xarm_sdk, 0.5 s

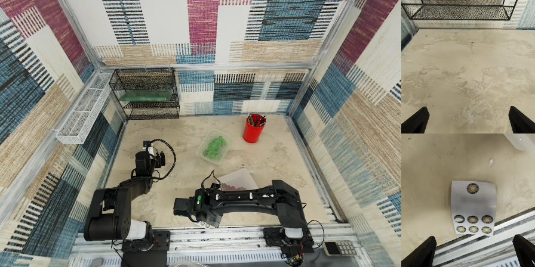R 89 48 87, 20 -6 -98, -45 -89 -4, 90. L 386 312 104, 89 4 -45, 4 -100 0, 90. Camera -111 61 879, 63 0 -78, -3 -100 -2
right.set_servo_cartesian([89.3, 47.8, 87.0, -177.8, -11.6, -27.2])
right.set_gripper_position(850)
left.set_servo_cartesian([386.4, 311.7, 104.4, -179.4, -63.3, 1.9])
left.set_gripper_position(850)

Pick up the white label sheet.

right.set_servo_cartesian([90.8, 45.9, 85.0, -180.2, -12.0, -26.1])
left.set_servo_cartesian([386.5, 311.7, 104.5, -179.4, -63.3, 1.9])
